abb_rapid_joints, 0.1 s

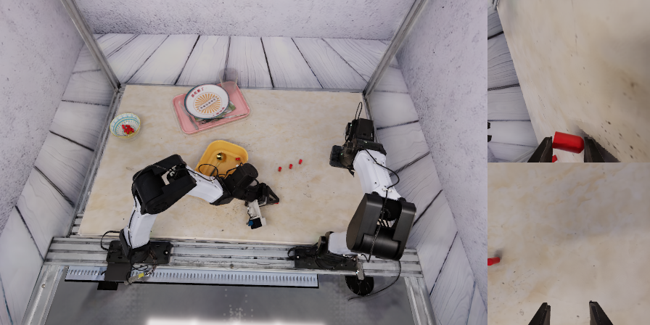R joints -11 80 55 -40 0 -1, 316 -367 121, 41 -8 -91, -18 -98 0, 29. L joints -58 120 54 27 26 113, 195 -139 22, 0 -82 -57, 8 57 -82, 23. Camera -165 -37 951, 48 1 -87, 3 -100 1
T_ROB_R: MoveAbsJ [-10.8,80.2,54.8,-40.3,0.5,-1.2], vmax, fine, tool0;
T_ROB_R: g_MoveTo 29.5;
T_ROB_L: MoveAbsJ [-57.6,119.6,54.0,26.8,26.2,113.4], vmax, fine, tool0;
T_ROB_L: g_MoveTo 22.8;

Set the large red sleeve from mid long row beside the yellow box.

T_ROB_R: g_MoveTo 29.9;
T_ROB_L: g_MoveTo 36.0;
